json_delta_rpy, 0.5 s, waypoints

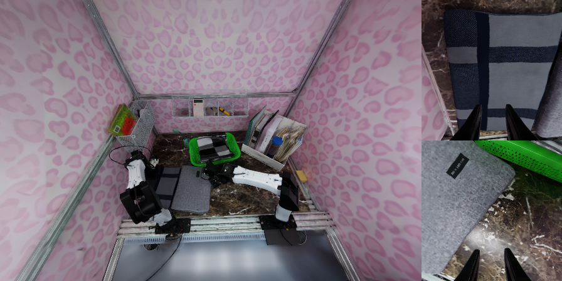R 216 42 129, 32 15 -93, 51 -86 3, 30. L 256 431 113, 12 -5 -99, -8 -100 4, 30. Camera -108 66 898, 64 0 -77, -3 -100 -2

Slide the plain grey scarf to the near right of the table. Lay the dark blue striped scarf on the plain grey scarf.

{"right": {"position": {"x": -14.2, "y": 39.0, "z": -12.5}, "rotation": {"roll": 2.9, "pitch": -2.0, "yaw": -0.5}, "grip": 0.33}, "left": {"position": {"x": -3.1, "y": 56.0, "z": -14.7}, "rotation": {"roll": 1.9, "pitch": 1.7, "yaw": -3.7}}}
